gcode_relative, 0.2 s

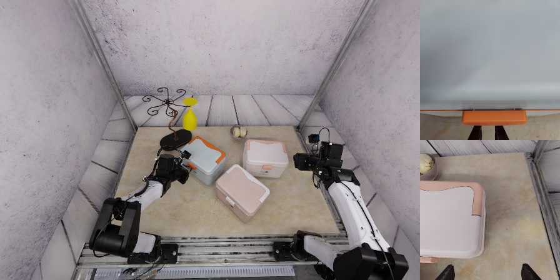R 329 -352 245, 76 -5 -65, -7 -100 0, 62. L 354 170 118, 62 -51 -60, -63 -78 0, 11. Camera -121 75 900, 65 -2 -76, -2 -100 1

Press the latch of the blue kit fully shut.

T1 G91 G1 X0.0 Y0.0 Z0.0 A0.0 B0.0 C0.0 S62.0
T2 G91 G1 X-0.3 Y-0.1 Z-0.5 A0.0 B0.0 C0.0 S8.2
